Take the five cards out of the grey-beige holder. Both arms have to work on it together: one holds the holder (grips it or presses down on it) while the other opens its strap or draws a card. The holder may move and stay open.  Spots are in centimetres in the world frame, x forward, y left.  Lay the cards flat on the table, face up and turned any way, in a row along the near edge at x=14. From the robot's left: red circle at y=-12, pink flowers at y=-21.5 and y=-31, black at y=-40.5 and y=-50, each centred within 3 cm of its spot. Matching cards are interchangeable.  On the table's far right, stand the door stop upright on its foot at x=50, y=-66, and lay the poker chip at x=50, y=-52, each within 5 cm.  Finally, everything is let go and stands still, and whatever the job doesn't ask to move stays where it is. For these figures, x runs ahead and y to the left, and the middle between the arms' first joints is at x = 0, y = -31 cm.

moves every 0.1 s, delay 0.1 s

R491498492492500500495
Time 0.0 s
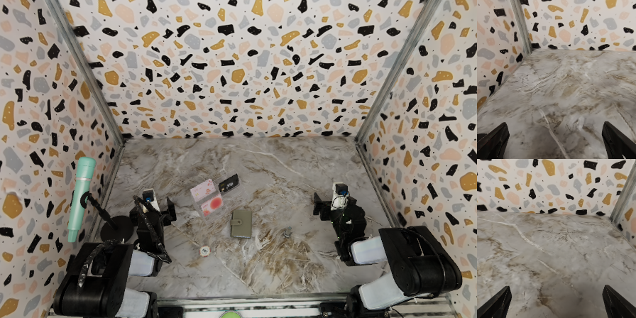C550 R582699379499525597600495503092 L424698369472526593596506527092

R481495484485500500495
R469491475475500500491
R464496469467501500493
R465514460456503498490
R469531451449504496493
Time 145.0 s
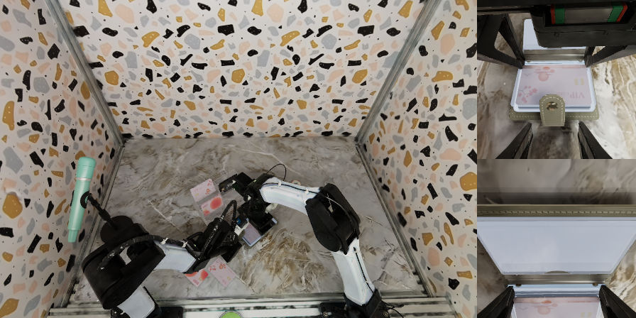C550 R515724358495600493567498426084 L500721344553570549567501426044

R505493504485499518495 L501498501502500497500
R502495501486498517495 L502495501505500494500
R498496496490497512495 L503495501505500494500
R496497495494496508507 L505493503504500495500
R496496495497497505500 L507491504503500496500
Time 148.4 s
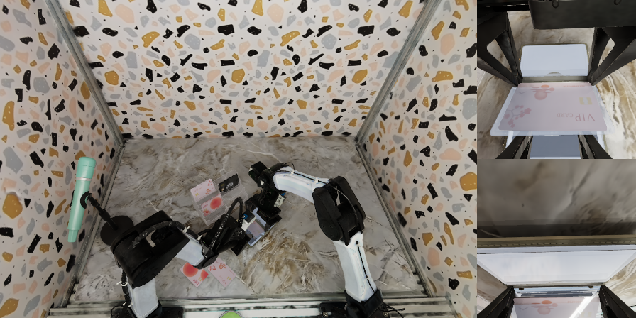C550 R518722361478595477567498426084 L508722352558561553567501426044

R522494519510500490500 L493513494497500503500
R525492522510500490500 L492513494496500504500
R528490524509500491500 L493513494496500504500
R532489527509500492500 L493513494496500504500
R534486528508500492500 L496505495493500507500
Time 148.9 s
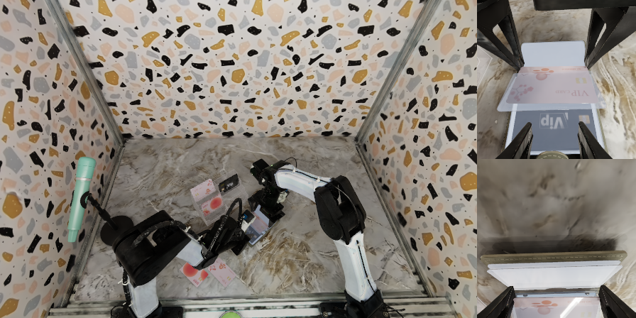C550 R523722366485597483567498426084 L508722352559560554567501426044

R532483527508499492500 L498496497491500510500
R540483517507497493500 L506489505489500512500
R550486507505496495500 L513485512488500513500
R562488486504496495500 L525483523489500513500
R566484472505495496500 L533483530489500513500
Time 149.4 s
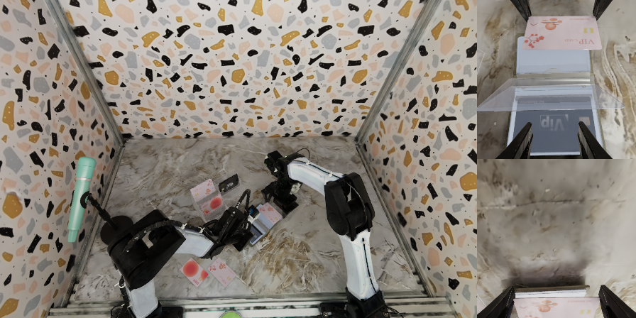C550 R539720373492599488565496424084 L510721354550573546567500426044

R553481456508493497500 L535493530490500512500
R540482448510492498500 L532499527491500511500
R521485441510493498500 L517490513494500507500
R506488438509493498500 L505476504498500503500
R479490444508494497500 L491459495504500497500
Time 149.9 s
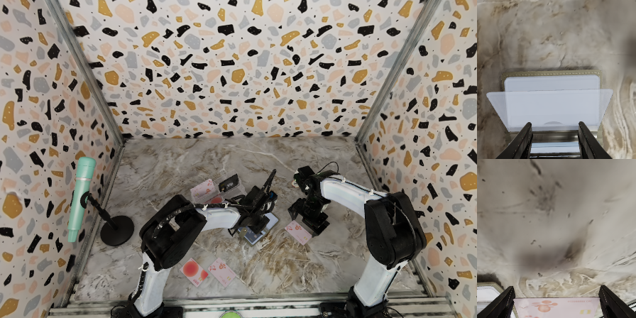C550 R558715350496599490568495427084 L520723363537587533567500426044

R459491449507496497500 L487444495509500491500
R444492457507499497500 L475431497514500485500
R441494460506502497500 L466428501517500482500
R439496469505505498500 L461436509518500482500
R435496480505508499500 L464442512518501482500
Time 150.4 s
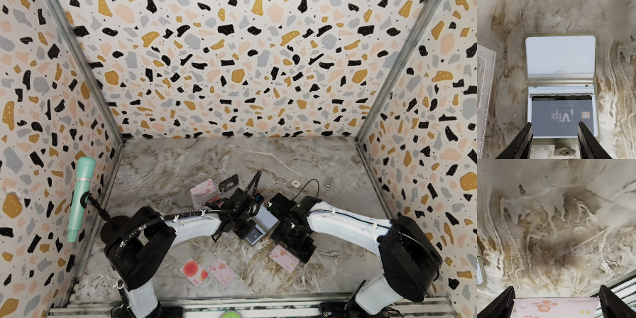C550 R539712328500600495577497437084 L505713355539585536568499427044

R440503490504508499500 L474450513517503483500
R448509493503508499500 L480454512516504484500
R466517497503507499500 L495460512514505487500
R477522500503505499500 L506464512513505489500
R488522501503504500500 L513467512512505491500
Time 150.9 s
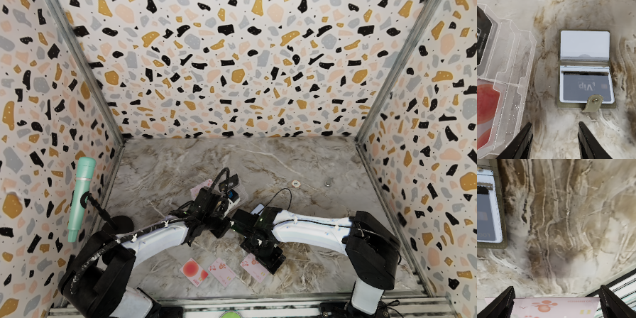C550 R518715323501600496574496433084 L491705355546578543570498429044

R491521503504502501500 L511470512511503492500
R494517503504501502500 L510470513511502492500
R498517501503500500500 L510470513511502492500
R500516499 L509473512510502493500
R501514499 L507479510507501495500
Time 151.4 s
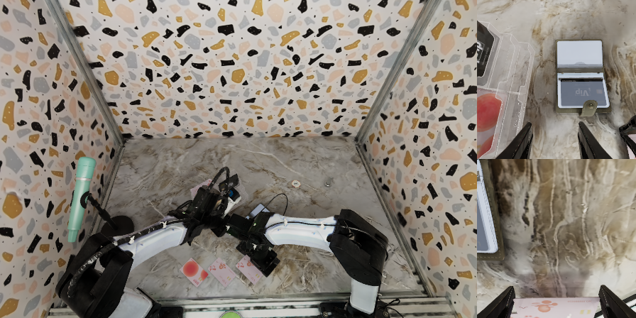C550 R515722324500600496572497431084 L492702356550574545568499426044

R502510499 L504487507504500497500
R503507498 L502492505
R503505498 L502494504
R503505498 L501495503
R504505498 L501497502
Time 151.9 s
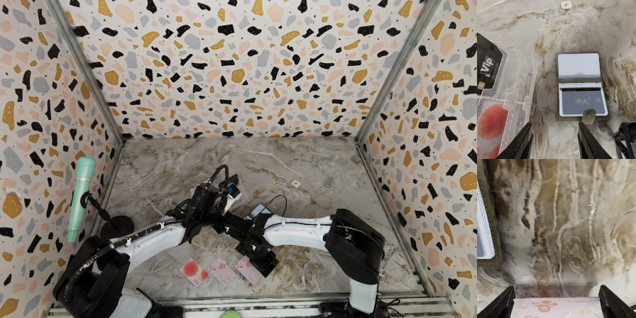C550 R514724324500600497572498431084 L493698358553570548567500426044

R504504498
R503504498
R501501499
hold
hold
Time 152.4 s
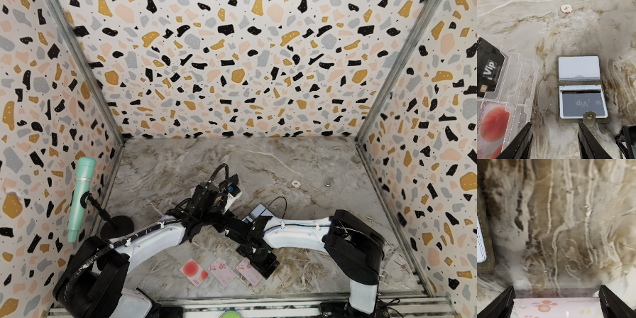C550 R515725323501600498573498431084 L494697358553570548567500426044

hold
hold
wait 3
R500500500500500501514
R500500500500500501507
R500499500500500501505
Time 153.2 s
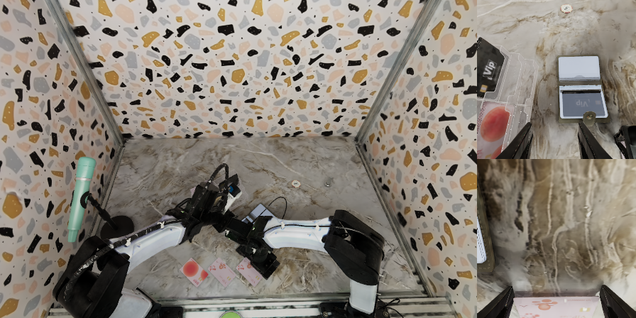C550 R515725323501600498573498431088 L494697358553570548567500426044

hold
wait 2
R500492500
R500484500
R507475502
R515467505
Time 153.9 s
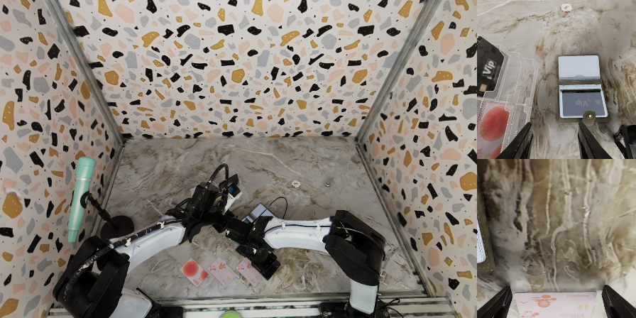C550 R515724323501600498573498431091 L494698358553570548567500426044

R534467512
R554471519500501500500
R565480528499501498500 L497507482
R565487533498500497500 L495514464
R529493547498498498500 L501528455
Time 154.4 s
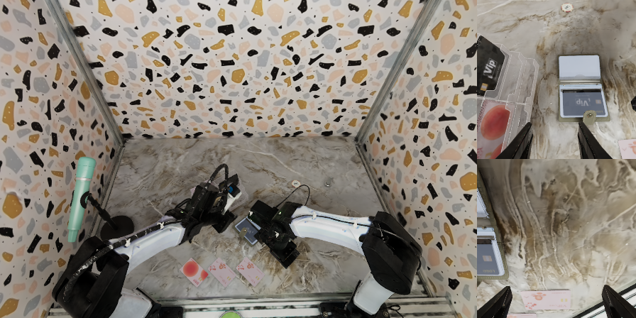C550 R531714331499600500568501427091 L493698356553570548568500426044

R498497556498496498500 L511538458500499500500
R470499559499495499500 L518539477501497499500
R460501557500496499500 L519535490502495499500
R467503541 L512520502503495498500
R473505530 L506507504503496497500
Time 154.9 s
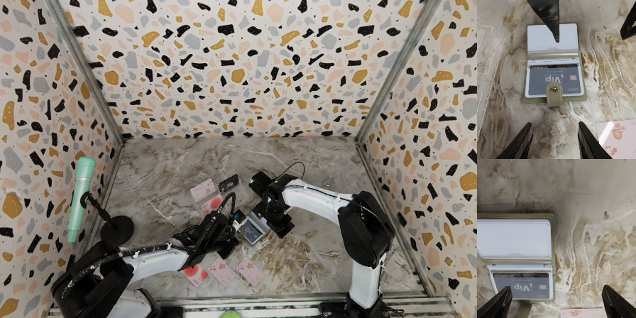C550 R526714354498600500568501427091 L498712342552572546566500425044

R482512517497500497500 L501500504503497497500
R487517509497500497500 L500502501501498498500
R491519503498500497500 L498505498
R490517501 L498506497
R491510503 L497506497
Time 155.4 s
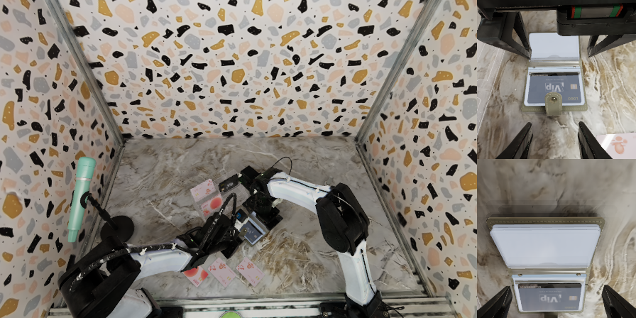C550 R520719360500600498568498427091 L500711344553569549568500427044

R493505506 L498505498
R495502507 L499503499
R495502507 L500502499
R496502506 L500502499
R496502505
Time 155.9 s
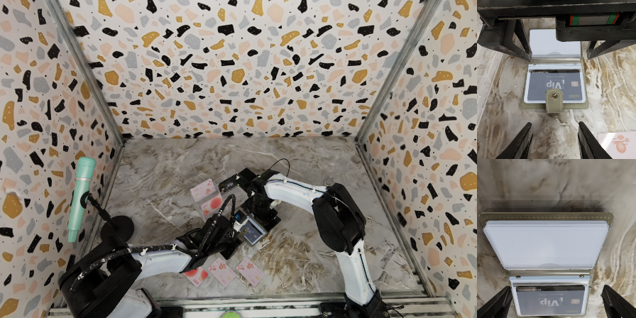C550 R519720360500600498569498427091 L499712343552569549569500427044

R498502504
R499502502
hold
hold
hold
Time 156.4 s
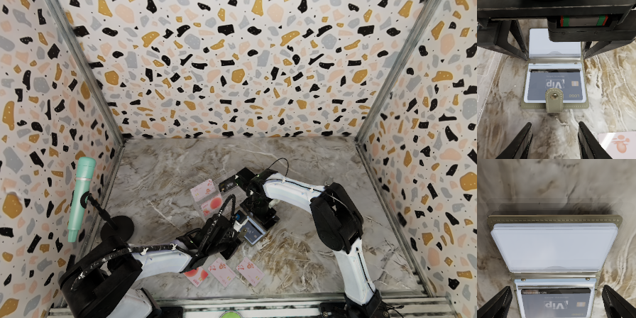C550 R518721361501600499568499427091 L499712343552570549569500427044

hold
R495504497 L501507501
R491508494499498500500 L502514502
R491511494 L503518503500499500500
R493511495 L504516504
R496508498 L506509506503499498500
R498507498 L507505507503499497500
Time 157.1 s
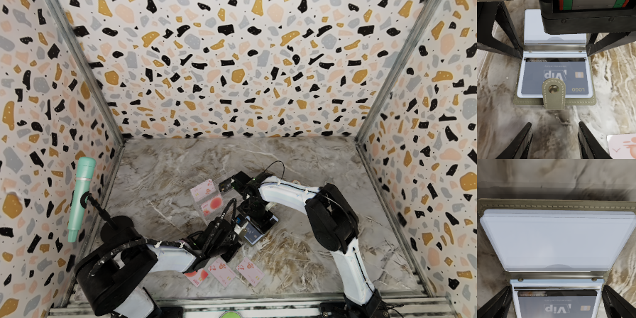C550 R515723360501600498570498428091 L499720343550572548569500428044

R499506497 L506501506503500497500
R500505496 L505498505503500498500
R501505495 L503496503
R502504495 L503496502
R502504496 L502497501
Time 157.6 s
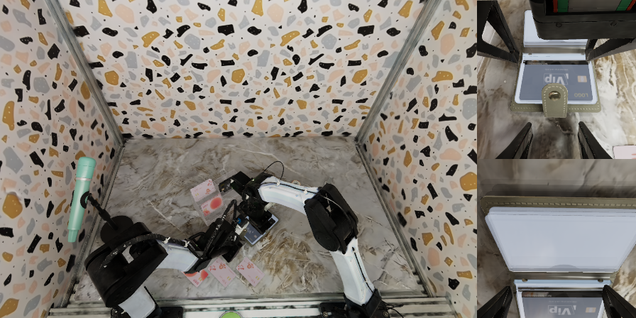C550 R514724360500600499569499428091 L500721345551570550570501428044

R503504496 L502498501
R502504496 L501498501
R502504496 L501498501
R501503497
R500501498
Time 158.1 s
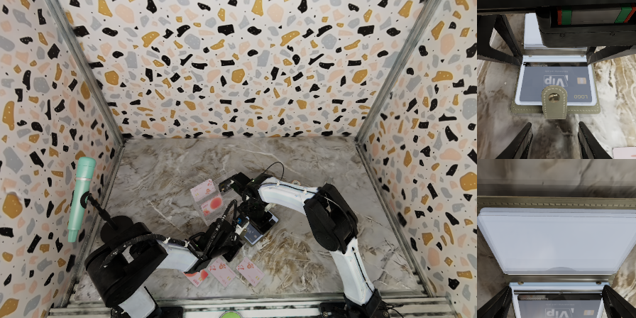C550 R515725360501600499569498428091 L500721345551570550570501428044

hold
hold
R500500499500500501495
R500500499500500501495
R500500498500500500494
R501500498
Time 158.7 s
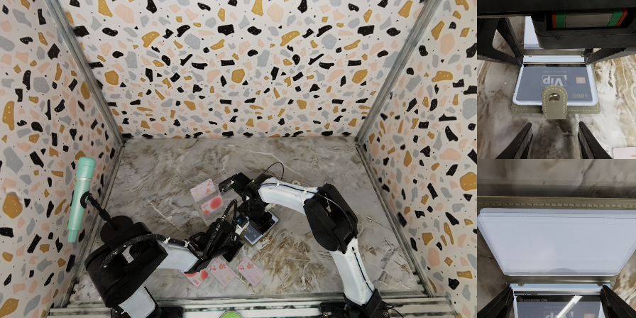C550 R515725360501600499569499428086 L500721345551570550570501428044

R501500497
R502500497
R502500497
R502500497
R502500497
R502499497
R502499497
R502500497
R502500497
R502500497
R502500497
R502500498
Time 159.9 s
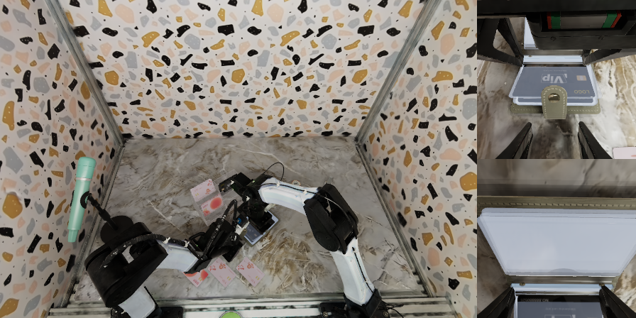C550 R514725360500600500569500428084 L500721345551570550570501428044

R502500498
R502500498
R502500498
R501500498
R501500498
R501500498499500500508
R502500498499500500508
R501500499499500500505
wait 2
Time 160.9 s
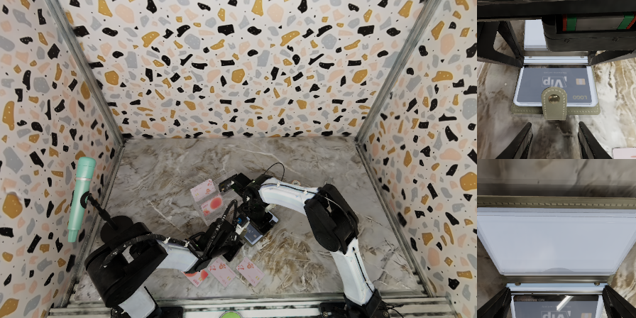C550 R515725359501600499569498428091 L500721345551570550569501428044

hold
R499500501
R498501500
R499500500
R499500501
R499500500
R499500500
R499500501
R499500500
R499500500500500500495
R499500501500500500495
R499501500500500500494
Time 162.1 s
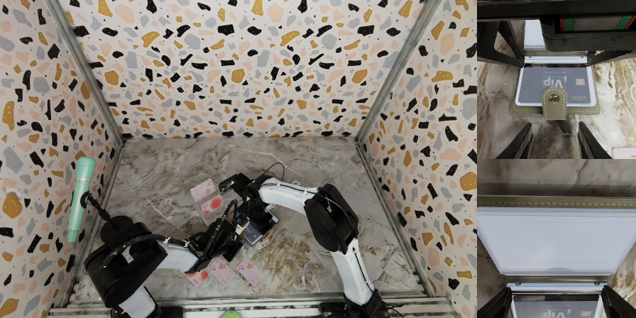C550 R515725359501600499569498428088 L500721345551570550569501428044

R499501502
R499501502
R498501503
R498501502
R498501502
R498500503
R498501503
R498501502
R498501502
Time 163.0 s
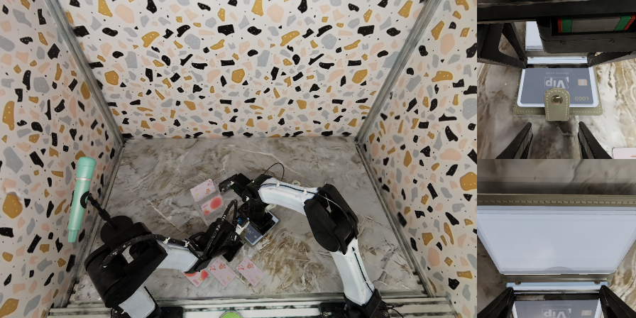C550 R515725358501600498569497428085 L500721345551570550569501428044

R498501502
R498501502
R498501502
R498501502
R498501502
R498501502
R498500502
R499500502
R499500502
R500498502496500506500
R502495502491500511500
R504493503486500516500
R506490505484499519500
R506490505485499518495 L503498500502500497500
R507489506487499516495 L505496501505500494500
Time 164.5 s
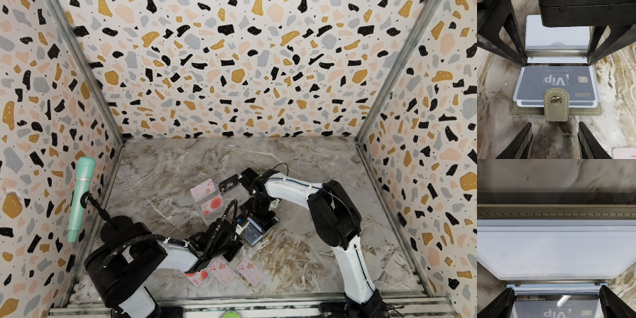C550 R515724359486598484569498427084 L500721345551570550569501428044

R505490504492499510495 L505496501505500494500
R503490502496499506507 L502500499503499496500
R502490502499499503500 L499504499
R503491502 L497506498
R503491502 L496508497
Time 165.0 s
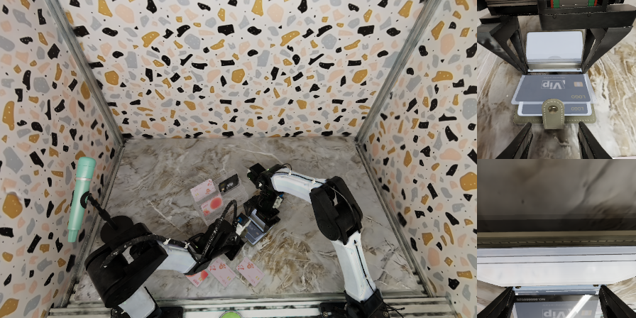C550 R516724360477594475569498428084 L503718346555564554569501428044

R503491502 L496509497
R503491503 L496508497
R502492503 L497506498
R501493502 L499503499
R499494501
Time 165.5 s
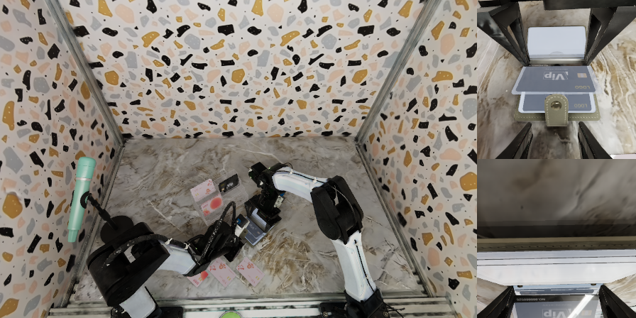C550 R517723360477594474569497428084 L502719345554564554570501428044

R499495501
R499495501
R499495501
R499495501
R499495501
R499495501
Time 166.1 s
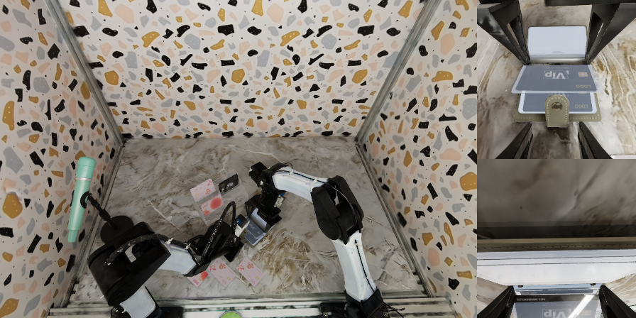C550 R517723360477594474569497428084 L502720345554565554570501429044

R499497501
hold
hold
hold
L507501506
L514502513
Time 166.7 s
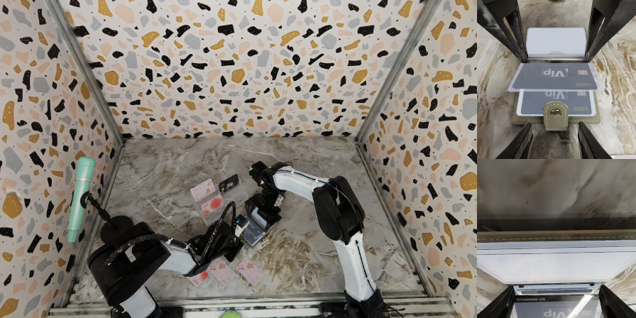C550 R517722360476594475569498428084 L502720345554565554570501428044

L518502516
L519498518
L513500512
L509504508
L504509504
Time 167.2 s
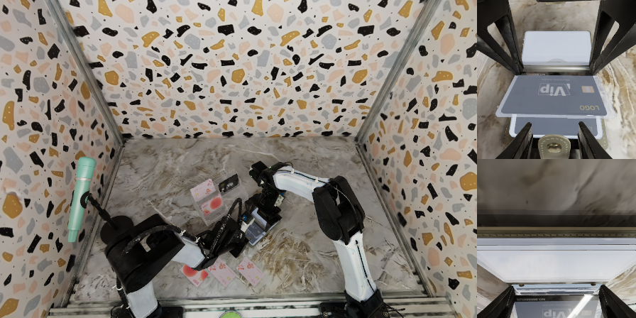C550 R517722360476594475569498428084 L506722350554565554570501429044

L501513501
L499513498
L497513496497501503500
R503500503503500497500 L495514494496501504500
R506499506506500494500 L495513494496501504500
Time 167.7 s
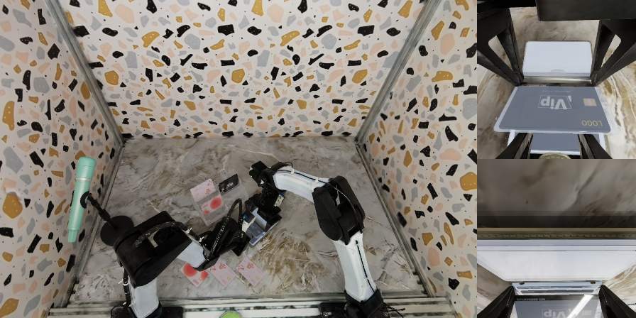C550 R517722360476594475569498428084 L508722352556561556570501429044

R513498512508500491500 L494513494496501504500
R518497518510500490500 L495512494496501504500
R522494521510500489500 L494512495496501504500
R524492523510500490500 L494512495496500504500
R527491525509500491500 L495512495496501504500
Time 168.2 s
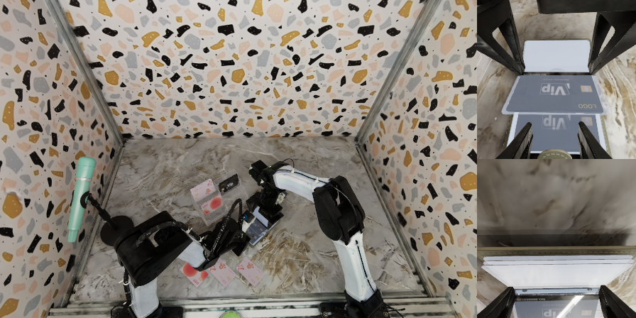C550 R520722364483597481570498428084 L508722352556561556570501429044

R530491527508501493500 L495512494496501504500
R532488529508501493500 L497504496494501507500
R531485529507500493500 L500494498491501509500
R539485514507499493500 L507487506489500511500
R547489499506498494500 L513483512488500512500
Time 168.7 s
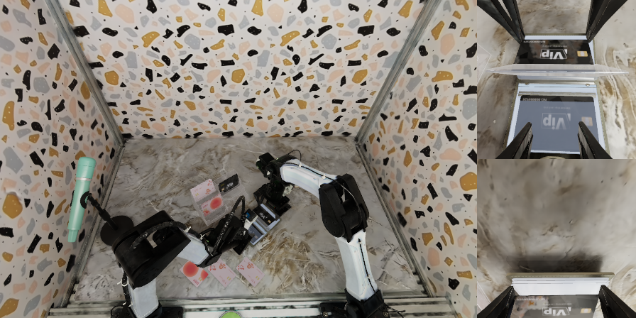C550 R529719372489599488569499427084 L509722352554566553570501428044

R557493474504497494500 L523483522489500512500
R558493461505497494500 L531483530489500511500
R549494452506496494500 L534490532491500510500
R541496447507495494500 L532493531492500508500
R520500444507495495500 L518484518497500504500
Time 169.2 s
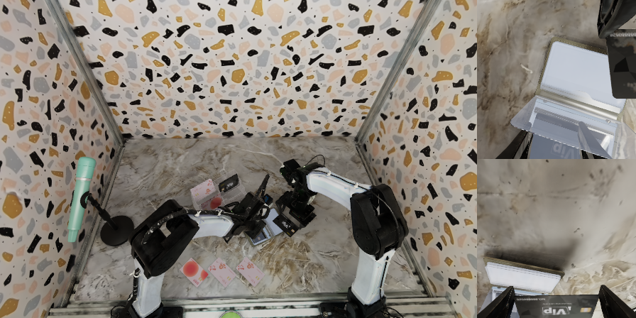C550 R549714357494599491569498428084 L519722361539584538569500428044

R504503441506496495500 L507471508
R481506445505497495500 L493461494506500494500
R469508449504500495500 L486453487510499489500
R469510460503503495500 L475452477515499485500
R474511466503506496500 L474450477519499480500
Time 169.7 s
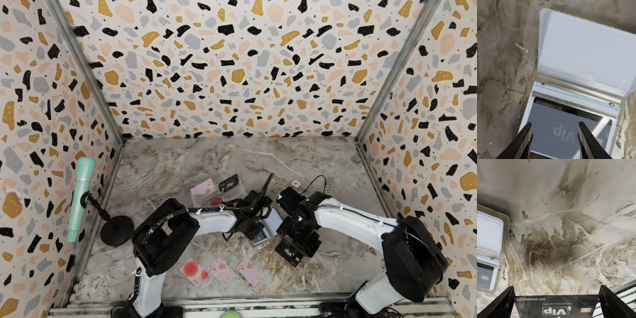C550 R545713333497600496577500436084 L512722355531590531569501428044

R485517478502508496500 L479453482521499478500
R493523485502508497500 L485456488522499477500
R500526493502506497500 L495463497522499477500
R503528497502505497500 L499470501521499478500
R503526500502503496500 L510469512518499481500
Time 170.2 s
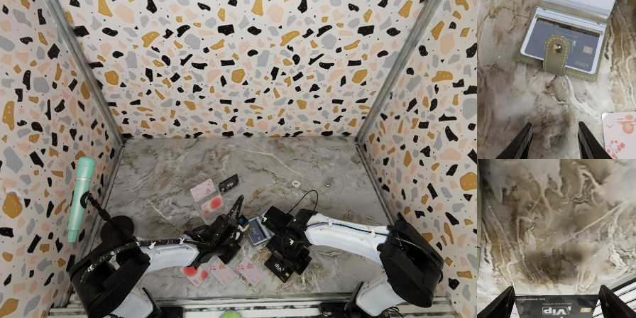C550 R538717324497600497574500433084 L495720338540584538569501427044

R504525502502502496500 L518465519516499483500
R505522502502501496500 L524459524516499484500
R506520501501501496500 L522461523514499485500
R506516500501501496500 L520464521513499486500
R507514500501501495500 L518465520513499487500
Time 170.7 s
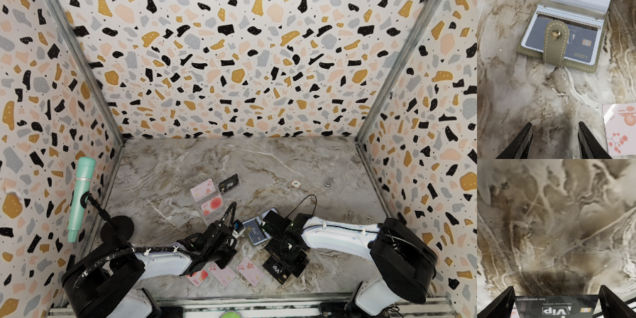C550 R537722324496600498573501432084 L494721337544580542569501427044

R508512499500501495500 L517468518511499488500
R509512498500501495500 L513474515509499491500
R509512498500500495500 L509483511506499494500
R509512498500500495500 L507488508504499496500
R508509498500500495500 L505491506503499497500
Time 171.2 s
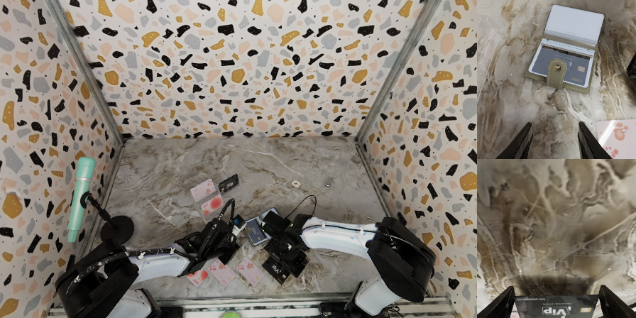C550 R537723324497600498573501431084 L497714340550572548569501427044

R505505499500500497500 L503495504
R502502500 L501498502
hold
hold
hold
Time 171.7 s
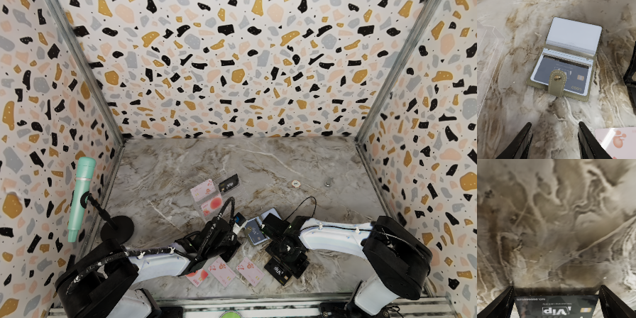C550 R539725324500600499573499431084 L498712342552569550569500428044

hold
R500500500500500500514 L497497504500510500500
R500500500500500500507 L495493508499521500500
R500492500500500500505 L505498511499527500500
R500484500 L519506506499532501500
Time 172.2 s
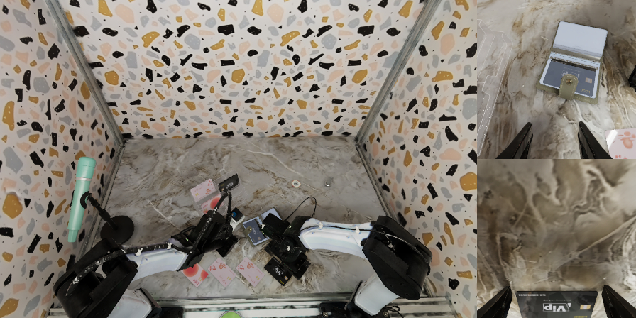C550 R539725324500600499573499431090 L496710347554568549566501425044

R499470504500502500500 L521515494497527502500
R497456509501505501500 L513516486496520502500
R490459534502512502500 L504510486497512501500
R488469553501518501500 L502507489498508501500
R487486566499522499500 L500508491497505501500
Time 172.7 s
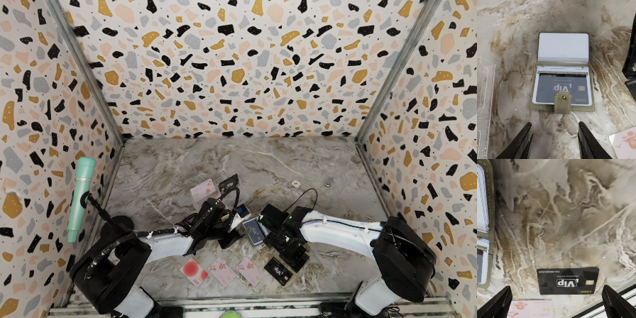C550 R535715330499600500569501427091 L501711349564568536548501412044

R486497567498522498500 L499508492497504501500
R484501554498519498500 L499508493497503501500
R483500545499516499500 L498507494497502501500
R486505529499511499500 L498506496
R489511519499507499500 L498504497
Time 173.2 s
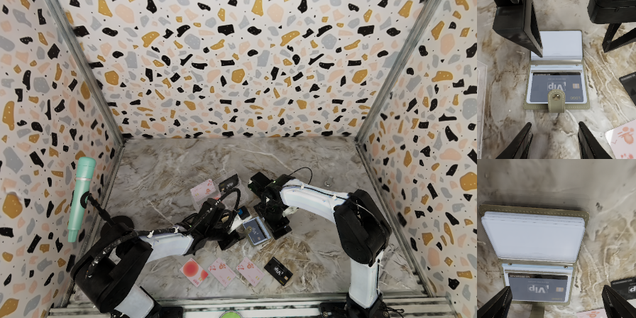C550 R527716354499600500549500413091 L502712347565569532545500411044

R494514510498504499500 L499503498
R494513509 L499502499
R494505509 L499502499
R494499509502501502500 L499502499
R495495508502501502500 L499502499
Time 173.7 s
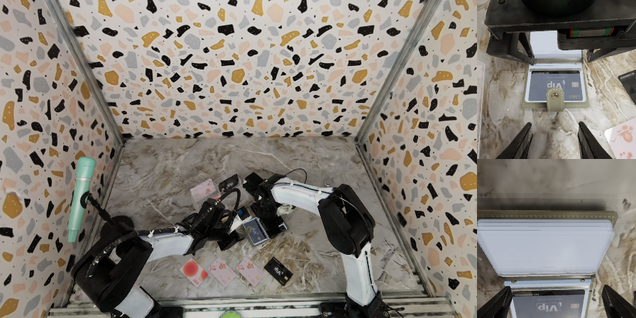C550 R525722356502600496545496411091 L501712347565569532544499410044

R495495507502501502500 L499502499
R496495507
R496495507
R497496505
R499498503
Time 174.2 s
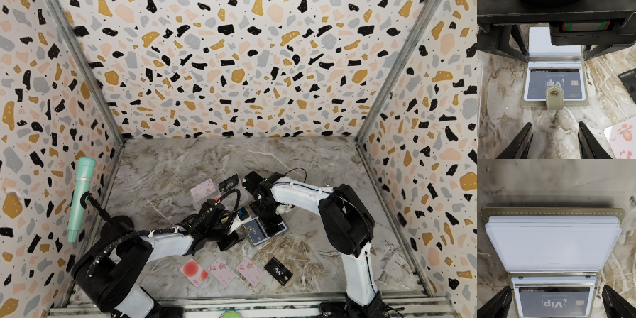C550 R524721358501600498545498411091 L501713347565570531544499410044

hold
hold
R499504499 L503507502
R497508497 L505514503
R495510496 L506518503
R494510495 L507516504
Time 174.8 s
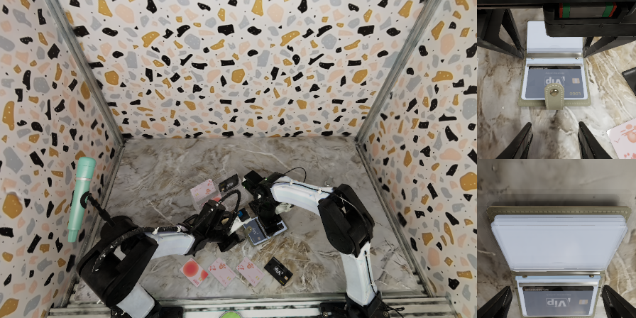C550 R523721358500600499544499410091 L501717346564571530544498410044

R494508494 L509510506503499498500
R493507492 L510507507504499498500
R494506492 L508502506504499498500
R495505493 L506498505504499498500
R497506494 L504495504503499498500
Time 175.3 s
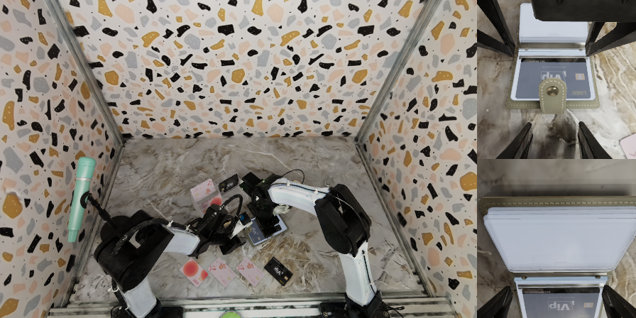C550 R521723358500600499543499410091 L502723347564571530545498411044

R498507495 L504495504
R498507495 L503496502
R498508495 L503497502
R499507494 L503497502
R499506493 L502498502
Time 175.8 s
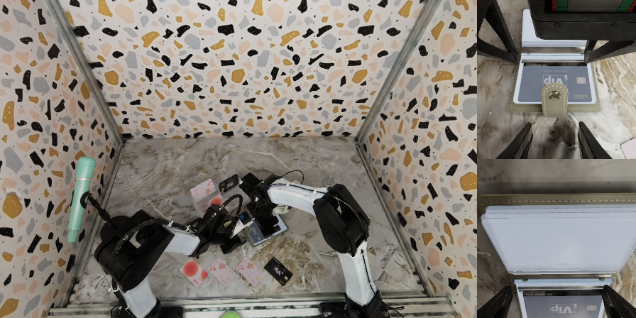C550 R521724358500600499543500410091 L503722348564570531545499411044

R499505493 L501498502
R500505493
R500505493
R500505493
R500504493
R500503495
